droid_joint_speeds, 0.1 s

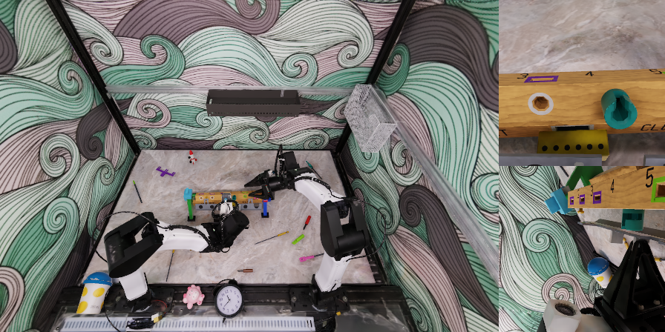R joints 15 102 74 -32 -64 58, 341 -60 198, -1 92 -38, -42 -35 -84, 41. L joints -59 104 50 9 -52 -37, 316 26 103, 91 2 -42, 2 -100 -1, 5. Camera -134 -53 896, 65 -1 -76, 0 -100 1

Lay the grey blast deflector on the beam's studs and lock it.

[0.00, 0.00, 0.00, -0.01, 0.00, 0.00, 0.57, -0.01, 0.01, 0.03, -0.01, -0.03, -0.01, 1.00]
